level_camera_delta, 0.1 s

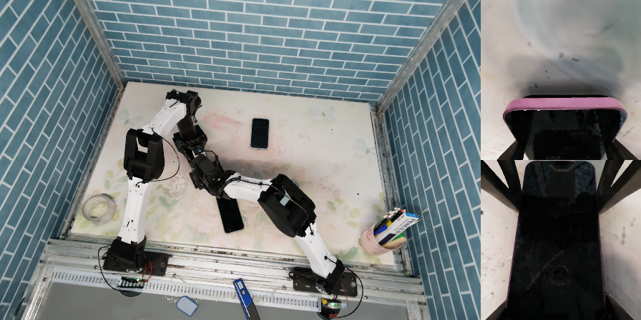R -117 974 489, -32 72 61, 87 -1 48, 75. L -160 961 570, 11 97 -19, 89 -1 45, 71. Camera 988, 2 88 48, 100 -2 0

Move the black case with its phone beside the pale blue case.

R500500500500500500496 L504493493499501500490
